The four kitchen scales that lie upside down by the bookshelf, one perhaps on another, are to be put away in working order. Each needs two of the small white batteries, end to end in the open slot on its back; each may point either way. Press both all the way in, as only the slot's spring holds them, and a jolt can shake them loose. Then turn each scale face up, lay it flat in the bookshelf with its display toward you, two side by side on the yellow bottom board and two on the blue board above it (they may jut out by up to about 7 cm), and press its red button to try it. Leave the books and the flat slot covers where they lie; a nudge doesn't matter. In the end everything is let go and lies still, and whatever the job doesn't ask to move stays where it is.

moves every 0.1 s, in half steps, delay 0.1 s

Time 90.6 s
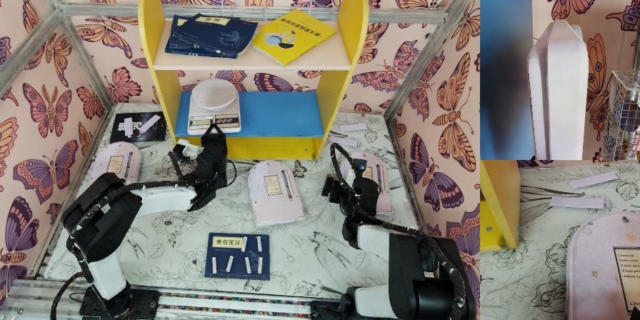C556 R576690364513543589599503484094 L476658390493506600495400506020

L517522510495512512490
L517522508495510512490
L517522508495510512490
L517520508495510512490
L517520508495510512490
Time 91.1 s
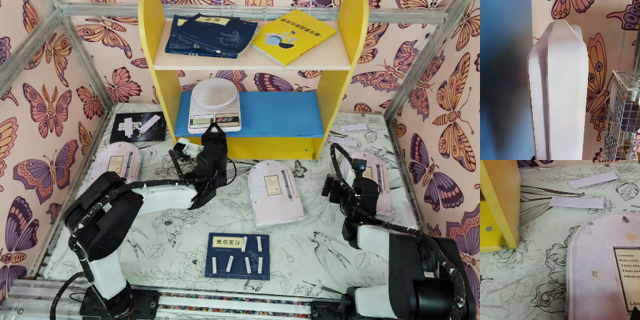C556 R576690364513543589599503484094 L476659391494507600496400507020

L514516506496510509490
L509510504498506507490
L504504501
hold
hold
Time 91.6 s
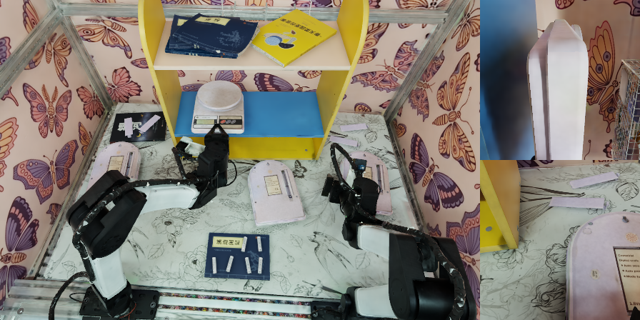C556 R576690364513543589599503484094 L478661392498508600501400508020

hold
L498502501
L498504501
L498508501
L498510501499500498490
L498512501
L498516501499500496490
